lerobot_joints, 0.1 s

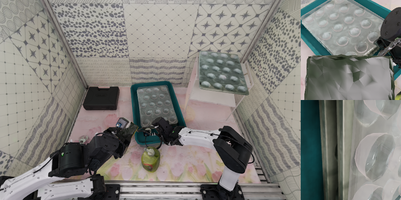R joints 52 103 60 -9 28 -60, 336 -15 80, 70 12 -70, 69 14 71, 33. L joints -70 42 64 -58 -38 -13, 166 157 320, 77 -39 -49, -53 -83 -16, 51. Camera -119 55 884, 64 0 -77, 0 -100 0
{"right_j1.pos": 51.7, "right_j2.pos": 103.4, "right_j3.pos": 60.3, "right_j4.pos": -8.5, "right_j5.pos": 28.4, "right_j6.pos": -60.5, "right_grip.pos": 36, "left_j1.pos": -70.0, "left_j2.pos": 42.1, "left_j3.pos": 63.6, "left_j4.pos": -58.3, "left_j5.pos": -37.6, "left_j6.pos": -12.8, "left_grip.pos": 55}

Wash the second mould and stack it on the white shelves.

{"right_j1.pos": 51.3, "right_j2.pos": 104.6, "right_j3.pos": 59.6, "right_j4.pos": -5.6, "right_j5.pos": 29.7, "right_j6.pos": -60.0, "right_grip.pos": 36, "left_j1.pos": -69.9, "left_j2.pos": 42.3, "left_j3.pos": 63.7, "left_j4.pos": -57.5, "left_j5.pos": -38.2, "left_j6.pos": -12.6, "left_grip.pos": 50}
